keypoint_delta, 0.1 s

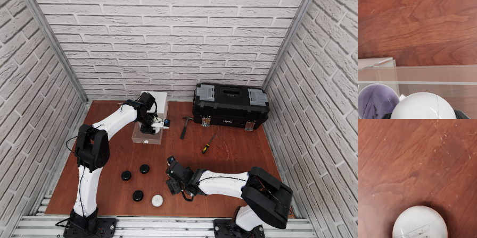R 6 848 317, -27 87 41, 83 -1 55, 73. L -122 795 575, 27 94 22, -13 26 -96, 50. Camera 884, 1 78 63, 100 -1 0

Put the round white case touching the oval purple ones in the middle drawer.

R497513506496498496503499501 L501505500505496517503499495
